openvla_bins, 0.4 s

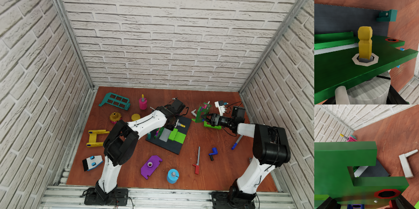R 289 74 957, -83 -21 51, 50 9 86, 70. L 86 99 931, 18 19 97, 38 -92 10, 53. Camera 905, 4 -61 -79

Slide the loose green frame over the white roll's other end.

118 141 121 170 129 105 159 128 128 128 128 128 128 112
